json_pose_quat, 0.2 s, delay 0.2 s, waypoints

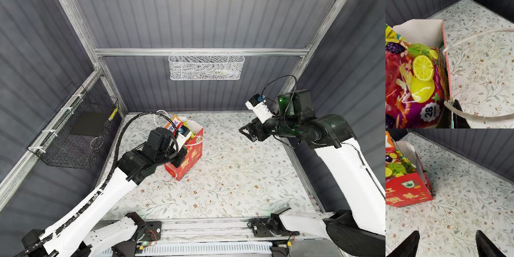R 304 -166 366, 60 41 -69, 56 -83 0, 68. L 263 92 269, 56 -53 -64, -69 -73 -1, 2. Camera -51 62 797, 63 -1 -78, -3 -100 0
{"right": {"position": [0.304, -0.166, 0.366], "rotation": [0.115, -0.878, -0.270, -0.379], "gripper": 0.068}, "left": {"position": [0.263, 0.092, 0.269], "rotation": [0.155, 0.841, -0.337, 0.394], "gripper": 0.002}}

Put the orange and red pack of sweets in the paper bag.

{"right": {"position": [0.304, -0.165, 0.364], "rotation": [0.115, -0.879, -0.273, -0.375]}, "left": {"rotation": [0.154, 0.840, -0.341, 0.393], "gripper": 0.000}}
